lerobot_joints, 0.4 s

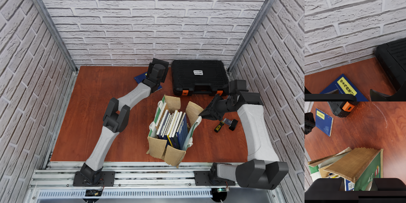R joints -5 76 77 -71 -29 35, 244 -221 232, 34 45 -83, -47 -68 -56, 11. L joints -34 144 125 -4 -24 1, 602 -16 126, 93 -13 -35, -20 -96 -18, 66. Camera -118 25 928, 54 -1 -84, -1 -100 1
{"right_j1.pos": -4.8, "right_j2.pos": 75.6, "right_j3.pos": 76.8, "right_j4.pos": -71.5, "right_j5.pos": -29.0, "right_j6.pos": 35.2, "right_grip.pos": 15, "left_j1.pos": -34.0, "left_j2.pos": 144.0, "left_j3.pos": 124.6, "left_j4.pos": -3.5, "left_j5.pos": -24.4, "left_j6.pos": 0.8, "left_grip.pos": 89}

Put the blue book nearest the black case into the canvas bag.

{"right_j1.pos": -4.8, "right_j2.pos": 76.0, "right_j3.pos": 76.9, "right_j4.pos": -71.6, "right_j5.pos": -28.5, "right_j6.pos": 36.3, "right_grip.pos": 0, "left_j1.pos": -32.0, "left_j2.pos": 161.9, "left_j3.pos": 139.8, "left_j4.pos": 1.0, "left_j5.pos": -25.9, "left_j6.pos": 3.8, "left_grip.pos": 90}
